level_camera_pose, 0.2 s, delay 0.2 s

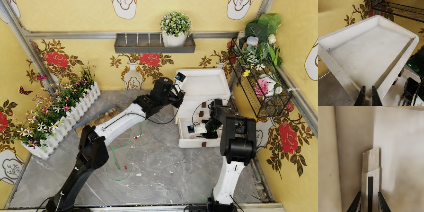R 243 867 521, -21 97 9, -9 -12 99, 25. L 116 635 617, 66 38 65, 70 0 -72, 8. Camera 894, 0 76 64, 100 -1 0
R561717380479597509491488599025 L529659404566538565570500428008

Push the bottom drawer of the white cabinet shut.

R561715381479597512491486599000 L529659404566538565570500428009
